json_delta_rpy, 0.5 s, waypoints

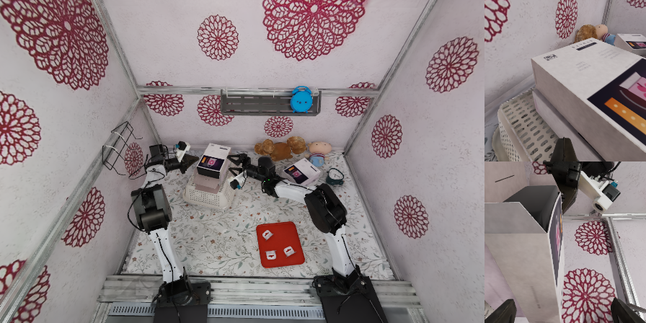R 480 109 219, 50 86 -5, 5 3 100, 79. L 548 284 185, 47 -84 -27, -87 -50 3, 0. Camera -119 87 937, 65 -3 -76, -5 -100 0

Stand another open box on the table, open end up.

{"right": {"position": {"x": 8.5, "y": 21.4, "z": -33.5}, "rotation": {"roll": 1.1, "pitch": -1.4, "yaw": -0.6}}, "left": {"position": {"x": -7.5, "y": -24.3, "z": 1.5}, "rotation": {"roll": 0.5, "pitch": -0.1, "yaw": -1.0}}}
